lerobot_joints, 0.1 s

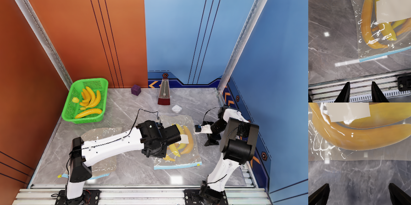R joints -20 108 71 -61 -21 -114, 303 -357 51, 1 37 -93, 100 3 2, 92. L joints -71 116 115 -83 -10 -59, 161 -66 181, 21 -4 -98, -19 -98 -1, 34. Camera -132 -63 880, 65 0 -76, 0 -100 0
{"right_j1.pos": -20.4, "right_j2.pos": 107.9, "right_j3.pos": 71.3, "right_j4.pos": -60.9, "right_j5.pos": -21.1, "right_j6.pos": -114.0, "right_grip.pos": 99, "left_j1.pos": -70.6, "left_j2.pos": 115.7, "left_j3.pos": 114.7, "left_j4.pos": -82.9, "left_j5.pos": -10.1, "left_j6.pos": -58.5, "left_grip.pos": 36}

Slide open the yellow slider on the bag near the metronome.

{"right_j1.pos": -20.6, "right_j2.pos": 107.9, "right_j3.pos": 71.1, "right_j4.pos": -62.1, "right_j5.pos": -20.6, "right_j6.pos": -114.0, "right_grip.pos": 100, "left_j1.pos": -70.6, "left_j2.pos": 115.7, "left_j3.pos": 114.7, "left_j4.pos": -82.9, "left_j5.pos": -10.1, "left_j6.pos": -58.5, "left_grip.pos": 35}
